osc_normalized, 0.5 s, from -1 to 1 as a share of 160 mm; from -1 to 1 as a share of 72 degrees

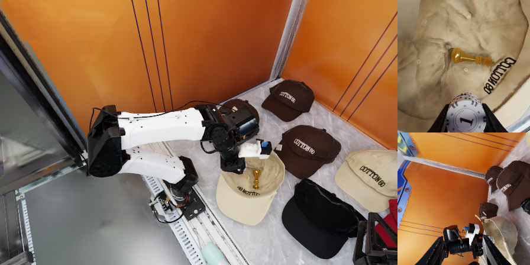R 220 -70 265, 64 76 4, 21 -12 -97, 45. L 183 237 93, 35 -22 -91, -59 -81 -4, 39. Camera -129 0 700, 35 54 -77, 83 -55 0

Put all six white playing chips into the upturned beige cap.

[0.000, 0.000, 0.000, 0.000, 0.000, 0.000, -0.01, 0.094, -0.021, -0.251, -0.005, -0.014, -0.004, 0.26]
